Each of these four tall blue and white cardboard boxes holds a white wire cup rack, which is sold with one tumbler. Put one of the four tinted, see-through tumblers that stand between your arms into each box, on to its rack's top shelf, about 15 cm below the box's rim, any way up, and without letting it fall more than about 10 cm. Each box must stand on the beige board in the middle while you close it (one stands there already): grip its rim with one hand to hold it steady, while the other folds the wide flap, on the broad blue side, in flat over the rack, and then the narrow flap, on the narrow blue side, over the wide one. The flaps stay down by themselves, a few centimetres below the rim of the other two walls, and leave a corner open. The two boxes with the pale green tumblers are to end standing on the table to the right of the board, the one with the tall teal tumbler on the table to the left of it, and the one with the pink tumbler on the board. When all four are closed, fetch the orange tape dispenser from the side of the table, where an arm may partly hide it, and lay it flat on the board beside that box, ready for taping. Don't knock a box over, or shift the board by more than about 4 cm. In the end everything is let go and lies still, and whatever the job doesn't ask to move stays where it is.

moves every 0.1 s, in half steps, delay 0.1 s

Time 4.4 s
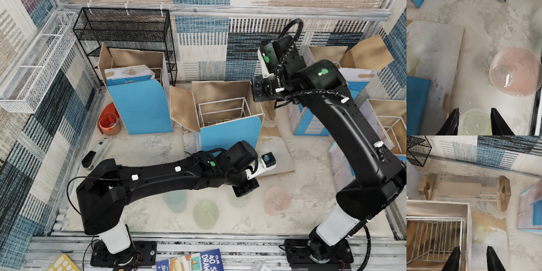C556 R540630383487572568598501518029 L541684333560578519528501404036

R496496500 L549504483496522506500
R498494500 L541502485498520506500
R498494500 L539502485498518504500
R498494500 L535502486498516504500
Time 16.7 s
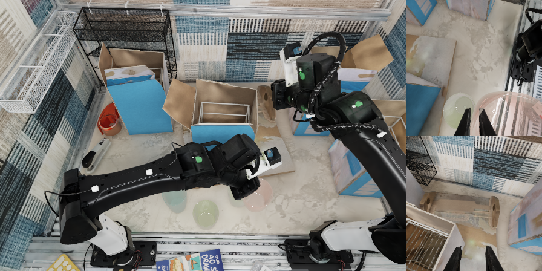C556 R550623378481551584597499523026 L535659322562576518528500404011

R482444503523478513500 L432432504505492492490
R480446501523478513500 L430430509505490492490
R476446502523478513500 L428432509503492492490
R480448501523478513500 L416426510503490492490
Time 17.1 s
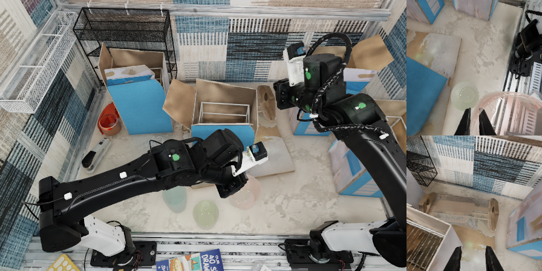C556 R552623379479550584597499525026 L525652322562576520531500405011

R480446501521480513500 L434430508505492490490
R478446499521480513500 L434420506507496487490
R476446500523480513500 L434416506507498487490
R478448499523482513500 L423408513507496487490
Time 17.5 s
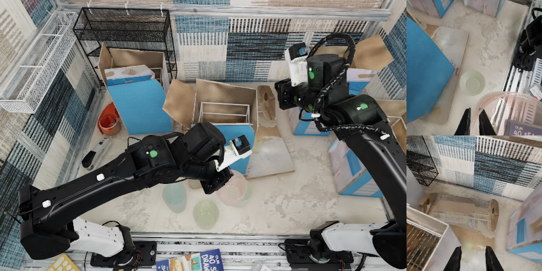C556 R553623379477549584596499527026 L515648324560576523536500407011

R480446499521482513500 L417400512507496486490
R480444499521482513500 L416400508507498486490
R478444499521482513500 L418408505507500487490
R478444499523482513500 L420414507507502489490
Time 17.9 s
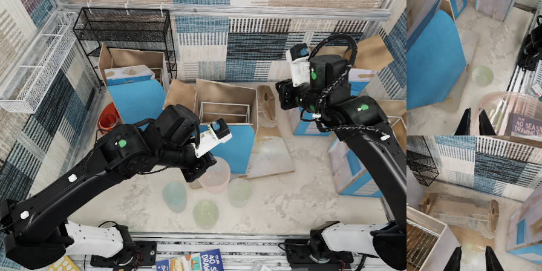C556 R554624380476548584596499528026 L504638328561574528541500409011

R476446498523482513500 L420418507507502489490
R478446497521484513500 L422418507507502489490
R478444497521484513500 L429418511507500489490
R478444499521484511500 L435420514509500489490
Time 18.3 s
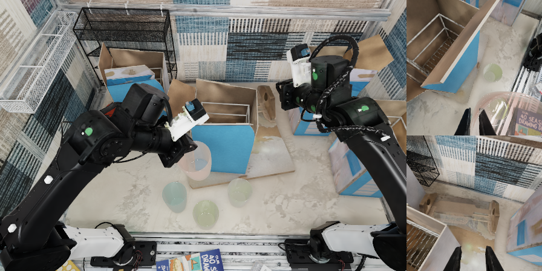C556 R554624380475548584596499529026 L492628334561572532547500412011

R478444499521484511500 L443426522507498491490
R476444498521484511500 L461448511506502494490
R476444498521484511500 L469448516506500494490
R476444498521484511500 L469444522507498491490
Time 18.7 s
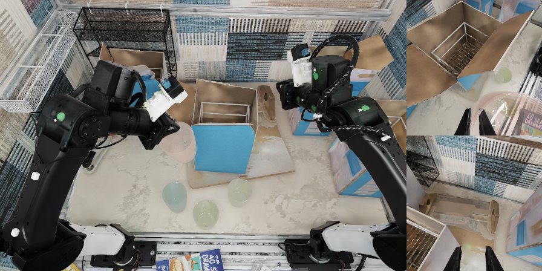C556 R554624380474547584596499530026 L483620341560570538553501415011

R480448497519486511500 L465432540509490489490
R484458499517488509500 L474442530509494489490
R490472501511492507500 L486446531509494491490
R494486502506496504500 L492448537509492489490
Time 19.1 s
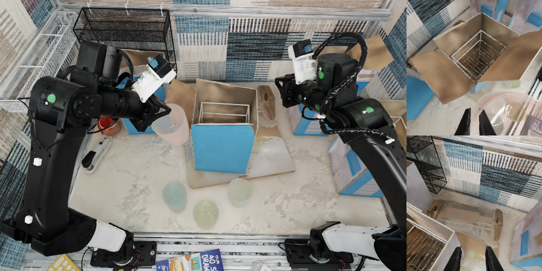C556 R552618380468540586594501535026 L478613350558568544559501419011

R498496502 L495444546511488489490
L506450556511486489490
R502504502 L518454559511484489490
R502504502 L515462547511486489490
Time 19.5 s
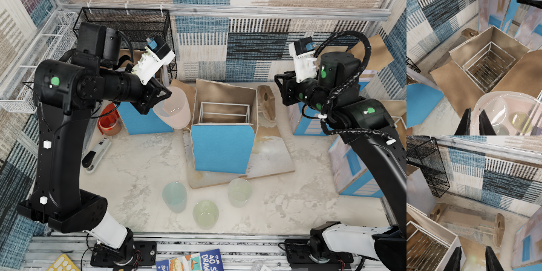C556 R551616380466537586593501537026 L479608359558565549564502423011

R502506502 L527476546509484491490
R502506502 L539480544509484491490
R502504502 L543478543511486491490
R502504502 L539482544510486493490
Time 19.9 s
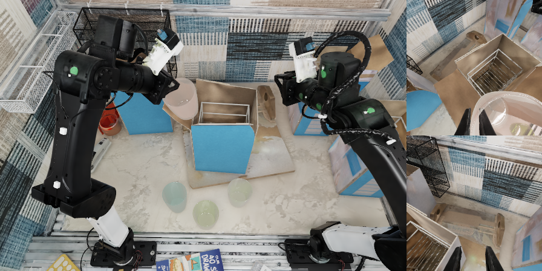C556 R551616380466537586593501537026 L484610366555566551568500427011

R502504502 L530480536512486493490
R502504500 L526474526514488493490
R500504500 L521470519514490493490
R500504500 L517474519512492493490
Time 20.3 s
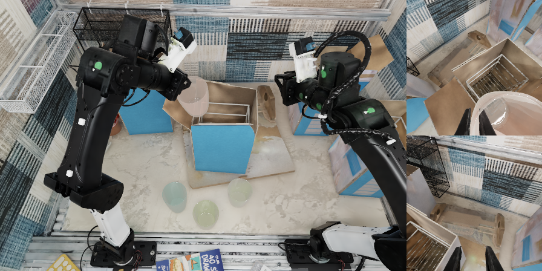C556 R551616380466537586593501536026 L490613371552567552571499430011

R500504500 L515478519512494493490
R498504500 L513474517512494493490
R500504500 L513470513514494493490
R500504500 L515470511512496493490
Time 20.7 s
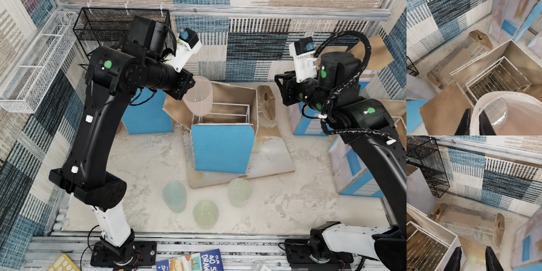C556 R551616380466537586593501536026 L493615373550569553573499432011

R500504500 L515470513512496493490
L509466511514496493490
L502464506514496493490
L500462500513498491490
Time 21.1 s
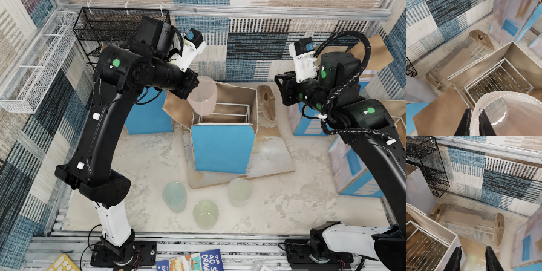C556 R551617380466538586593501536026 L495617375549569553574499432011

L498460500513498491490
L500460500513498491490
L498460498513498491490
L498460498514500493490
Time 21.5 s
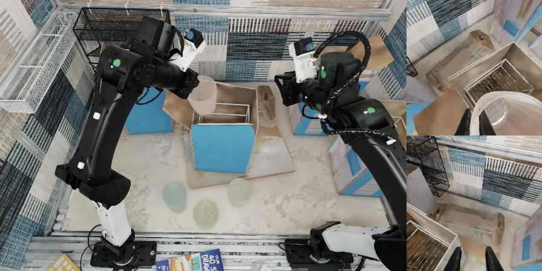C556 R551617380466538586593501536026 L495616375549569553574499433011

L498464496512500493490
L495470492510500495490
L498482494506500498490
L498492496
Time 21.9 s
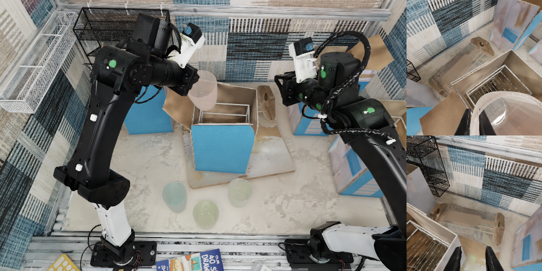C556 R551617380466538586593501536026 L495612375551565557574500433011

hold
L500504500
L500506500
L500506500
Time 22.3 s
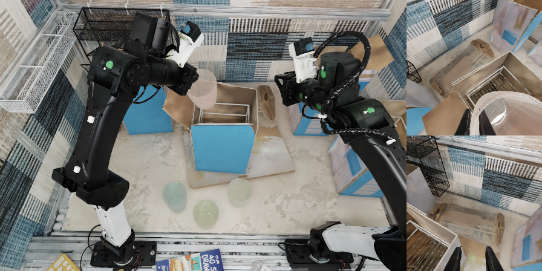C556 R551617380466538586593501536026 L495611375551564558574501433011

L500506500
L500506500
L500506500
L500506500
L500506500
L500506500
L500506500
L500506500
L500506500
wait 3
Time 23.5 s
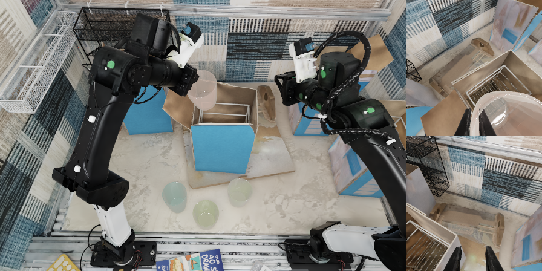C556 R551617380466538586593501536026 L495612375551565557574500433011

hold
L513520509494492504490
L525544518491486509490
L544564525485484511490
L555582536483484511490
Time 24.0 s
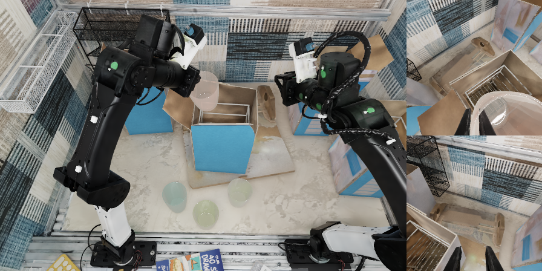C556 R551617380466538586593501536026 L497613374549566557576501434011

L551582543483484511490
L545584539485486511490
L542580535487488509490
L540572529491490509490
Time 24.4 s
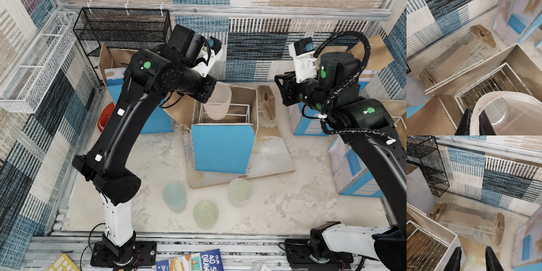C556 R551617380466538586593501536026 L505626377542574552578500438011

L536574526490492507490
L528574524492494507490
L520568523494494506490
L513544519498494502490
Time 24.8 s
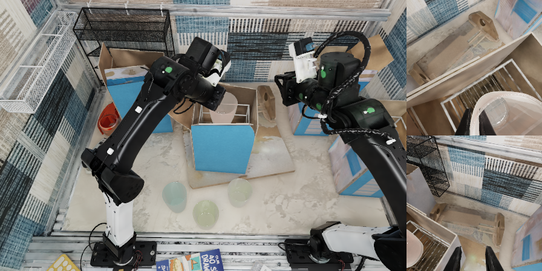C556 R551617380466538586593501536026 L509638379537580548579500439011

L511522515504494498490
L507514512504496498490
L500510506
L498500504506498498490
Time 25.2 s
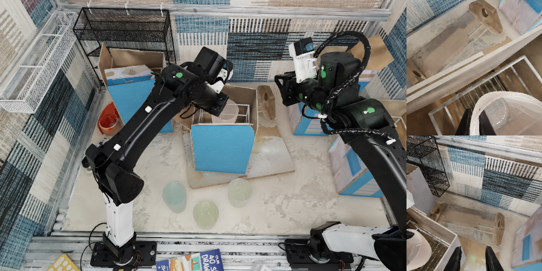C556 R551617380466538586593501536026 L511646380534582546580501440011

L496496502506498496490
L496496502506498496490
L496498502506498496490
L496496504504498498490
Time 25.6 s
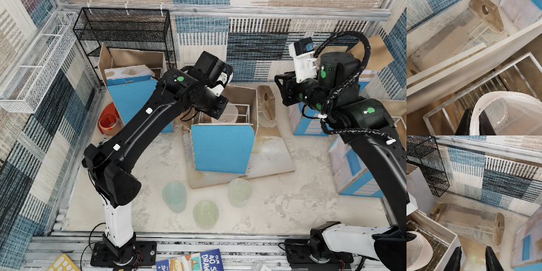C556 R551617380466538586593501536026 L511649380534582546580501440011

L498490504504498498490
L498484504506498498490
L498486504504498498490
L496486504
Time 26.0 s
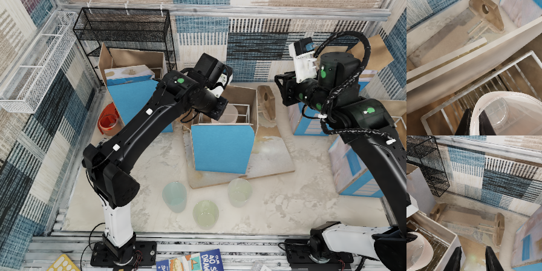C556 R551617380466538586593501536026 L511650380534582546580501440011

L496486502
L496488502
L496488502
L498488502
L498488502
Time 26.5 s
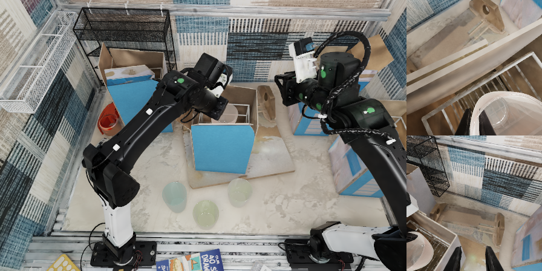C556 R551617380466538586593501536026 L511650380534582547580501440011

L498488500
L498492500
hold
hold
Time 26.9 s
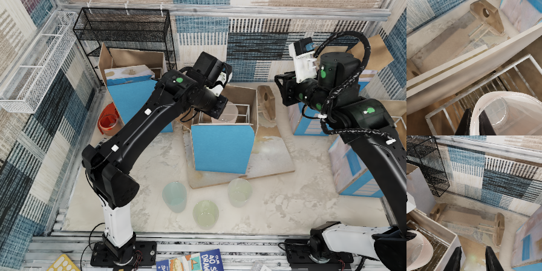C556 R551617380466538586593501536026 L511648381534581548580501440011

hold
hold
R480500499500482500508 L500504500500500500518
R460500499500466500508 L500502500500500500518
R444502504500452498505 L493510490494500504515
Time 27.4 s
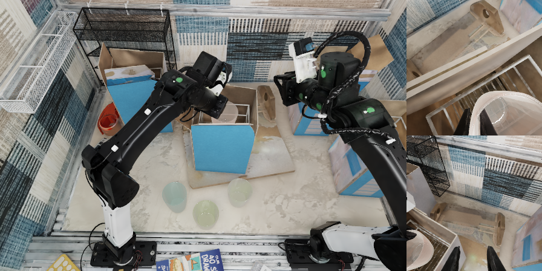C556 R551618380464539585592501538031 L511647381535580548580501441019

R434496504504442498500 L487526483489500509500
R434486502506438500500 L487504481489502509500
R436478498508438501500 L487474479491504509500
R449474489508452501500 L489474483492504507500
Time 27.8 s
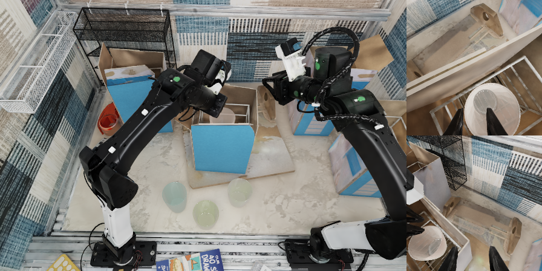C556 R544621383446542573581502558034 L510643380536579550581501441027

R453478487508456501500 L489482487492506507500
R457482485506456502500 L487508489487508509500
R459484493504458502500 L487500489491510509500
R460490495502458500500 L479488491496512504500
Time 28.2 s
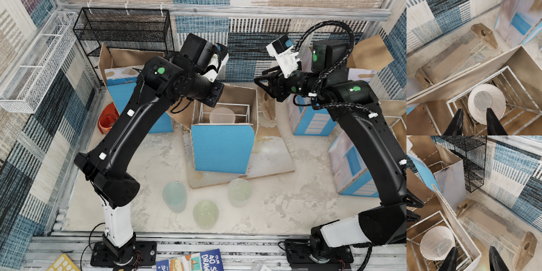C556 R537621384432540562568502573034 L508628378541573555580500440027

R457496491502456500500 L469488492496512504500
R459496489502456500500 L465488492496512504500
R457500487502452500500 L464474476500512502500
R453502489500448498500 L467474460502512500500
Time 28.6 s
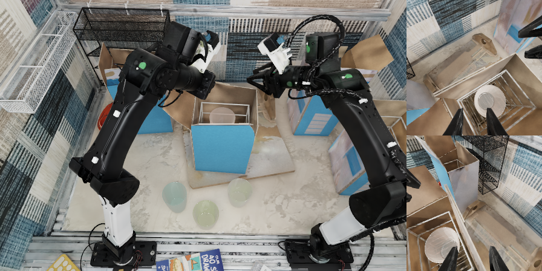C556 R532622386423541548554502584034 L503618378545568558579500439027

R453506487500448498500 L476484437498512502500
R457512485498450498500 L481486425498510502500
R464514476496456498500 L494492432498510502500
R467512480498460500500 L505508429494510504500
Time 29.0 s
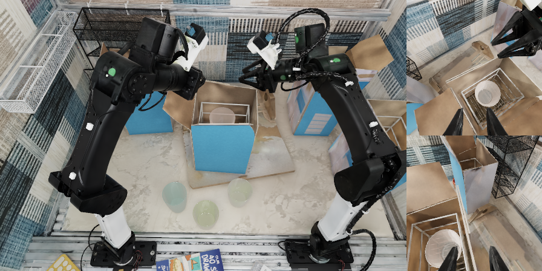C556 R526624389415542531535502594034 L497608369550561561577501437027

R467510482498462500500 L515520429494508506500
R467510486500464500500 L518524433492506507500
R469514488500468500500 L519526431494506506500
R473520484498474498500 L522524432496504504500
